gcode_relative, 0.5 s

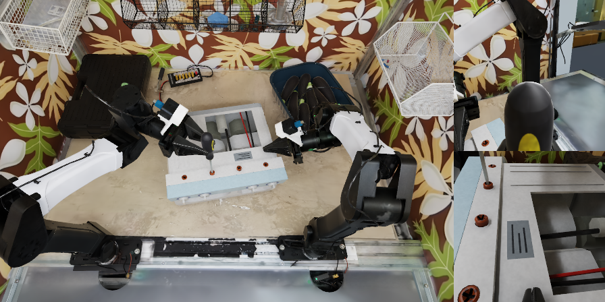R 245 -171 180, -2 93 -37, 100 3 3, 0. L 175 -4 325, -44 -90 0, -90 44 -2, 27. Camera -113 -36 834, 48 -2 -88, -2 -100 1

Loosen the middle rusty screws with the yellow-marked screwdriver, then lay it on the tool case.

T2 G91 G1 X-1.4 Y0.7 Z0.8 A-0.1 B-0.5 C15.4 S0.0
